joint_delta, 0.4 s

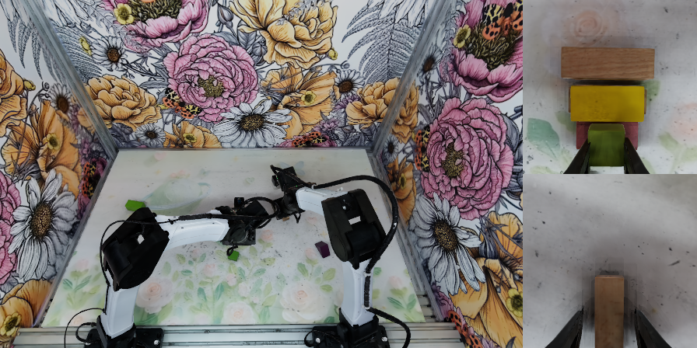R joints 20 115 71 -22 0 -1, 418 -146 22, 38 15 -91, 37 -93 0, 48. L joints -51 116 78 -35 -19 -49, 309 3 33, 41 1 -91, 1 -100 0, 29. Camera -139 -58 884, 65 -1 -76, -1 -100 0

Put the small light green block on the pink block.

R500500496499502504498 L500498498501504505471
